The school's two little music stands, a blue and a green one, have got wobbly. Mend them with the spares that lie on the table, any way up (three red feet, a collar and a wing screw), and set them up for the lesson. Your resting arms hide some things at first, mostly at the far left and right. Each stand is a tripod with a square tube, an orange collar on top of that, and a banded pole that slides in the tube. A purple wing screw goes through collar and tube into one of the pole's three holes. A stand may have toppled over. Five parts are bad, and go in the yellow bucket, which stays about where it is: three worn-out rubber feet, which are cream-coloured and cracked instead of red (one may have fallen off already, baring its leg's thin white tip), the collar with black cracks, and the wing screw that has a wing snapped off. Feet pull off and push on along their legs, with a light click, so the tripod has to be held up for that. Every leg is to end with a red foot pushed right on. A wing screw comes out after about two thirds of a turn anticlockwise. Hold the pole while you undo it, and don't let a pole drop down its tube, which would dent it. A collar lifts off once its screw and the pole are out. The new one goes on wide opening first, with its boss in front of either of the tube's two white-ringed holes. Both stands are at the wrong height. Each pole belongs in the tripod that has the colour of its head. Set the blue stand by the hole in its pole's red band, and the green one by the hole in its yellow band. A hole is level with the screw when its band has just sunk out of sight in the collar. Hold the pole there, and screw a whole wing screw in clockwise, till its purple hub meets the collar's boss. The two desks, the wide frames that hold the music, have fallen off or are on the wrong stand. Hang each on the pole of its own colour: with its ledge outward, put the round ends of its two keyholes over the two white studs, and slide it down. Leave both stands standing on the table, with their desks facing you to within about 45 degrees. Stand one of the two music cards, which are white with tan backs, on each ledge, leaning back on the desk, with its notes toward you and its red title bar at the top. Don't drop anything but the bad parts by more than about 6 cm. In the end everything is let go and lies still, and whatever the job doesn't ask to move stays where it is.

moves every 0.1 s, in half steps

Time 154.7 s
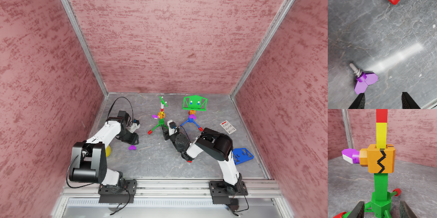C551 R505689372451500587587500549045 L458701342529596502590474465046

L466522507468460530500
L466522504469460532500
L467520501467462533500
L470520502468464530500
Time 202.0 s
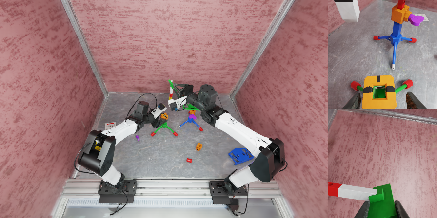C551 R515620386429504570487401492032 L505677376575550543549501413057

L509506516
L509508516497494500500
L506508515497494500500
L502502513500494500500
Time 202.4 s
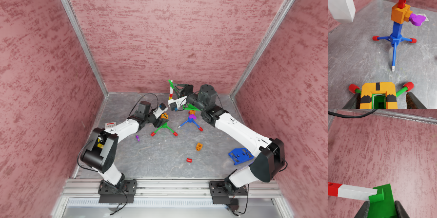C551 R515620386429504570487401492032 L507679377575550542549500413057

L498498511500494500500
L497496510500494500500
L496498508500492500500
L496498508500492500500
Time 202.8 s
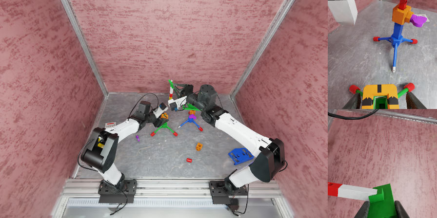C551 R515620386429504570487401492032 L507678377575550543549501413057

L496500505498494501500
L497502502
hold
hold
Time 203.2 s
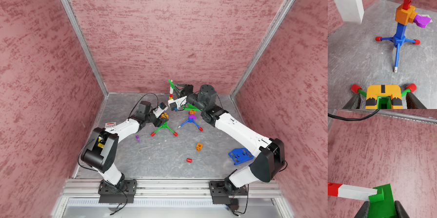C551 R515620386429504570487401492032 L507679378574550545551501414057

L499500498500500500469
L499500498500500500469
L499500498500500500483
L499500498500500500493
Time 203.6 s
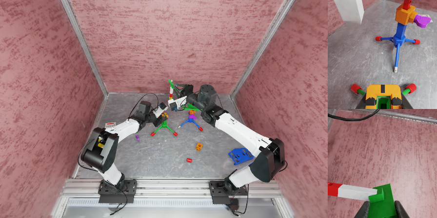C551 R515620386429504570487401492032 L507679378574550545551501414034

L499500498500500500493
L499500498500500500493
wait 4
L499488498498500501484
L498476497
L498460497
L498448497
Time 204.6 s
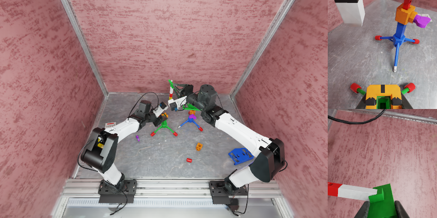C551 R515620386429504570487401492032 L507677378574552544551499414034

L499434498
L499430498
L499450498
L498472497
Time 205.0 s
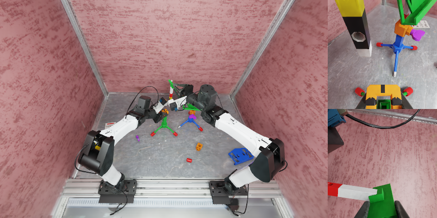C551 R515620386429504570487401492032 L507669378574551545552500414034

L497488495
L498492497
L499488498
L500486500
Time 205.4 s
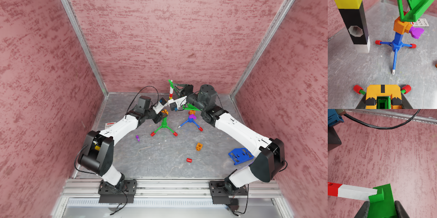C551 R515620386429504570487401492032 L506670377573552543552499414034

L501484502
L501486502
L501492502
hold
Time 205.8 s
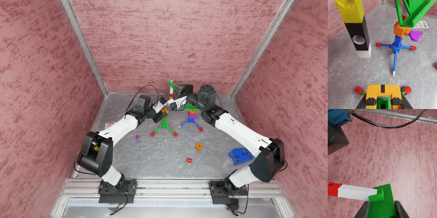C551 R515620386429504570487401492032 L507667378574551544552500414034

hold
hold
L485504489496500505490
L471504476491500509490
L459506463486500515490
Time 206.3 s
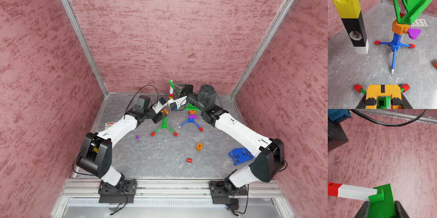C551 R515620386429504570487401492032 L505667376573553543551499414034

L449510455481500518490
L438512446477500523490
L429516438474500528490
L441518444477502523490
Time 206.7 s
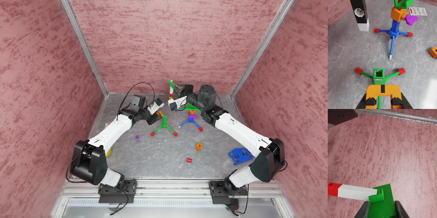C551 R515620386429504570487401492032 L497665369567563540552498415034

L438516441476502525490
L433516437475502527490
L424512431474502528490
L441510441479502522490
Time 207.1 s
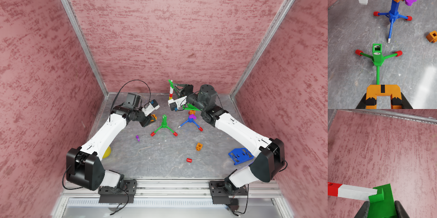C551 R515620386429504570487401492032 L487664362560572535553497415034

L438510441480504524490
L435510438478504525490
L425506438478504528490
L417508438480504527490
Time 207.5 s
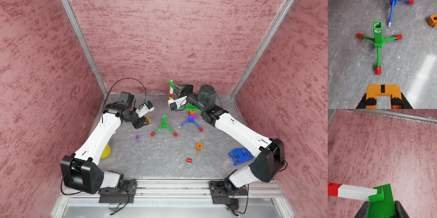C551 R515620386429504570487401492032 L477661356551580531554498416034

L413514439480504527490
L417522441478506525490
L417528448478506525490
L418534453480508524490
